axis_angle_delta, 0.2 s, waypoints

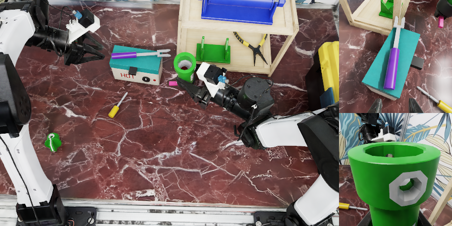R 344 -16 183, 51 86 4, 83 -51 22, 40. L 435 221 138, 13 -81 -57, -97 -22 9, 32. Camera -49 19 822, 41 0 -91, 2 -100 1

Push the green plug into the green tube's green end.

right position: -2.8 0.3 3.0; rotation: -0.27 -0.81 -0.52 13.7; gripper: 0.0
left position: -2.2 1.9 1.9; rotation: 0.38 0.51 0.78 13.4; gripper: 3.3
